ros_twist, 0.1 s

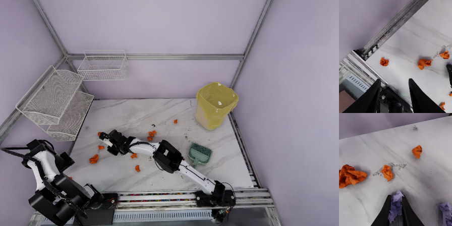R 305 309 17, 25 69 -67, 94 -35 -1, 18. L 141 470 120, 13 15 -98, 74 -67 0, 52. Camera -130 -48 897, 63 -3 -78, -3 -100 2

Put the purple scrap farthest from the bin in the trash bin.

right_twist: {linear: {x: 0.005, y: -0.069, z: 0.057}, angular: {x: -0.12, y: 0.08, z: -0.10}}
right_gripper: {position: 0.015}
left_twist: {linear: {x: 0.000, y: 0.000, z: 0.000}, angular: {x: 0.00, y: 0.00, z: 0.00}}
left_gripper: {position: 0.052}
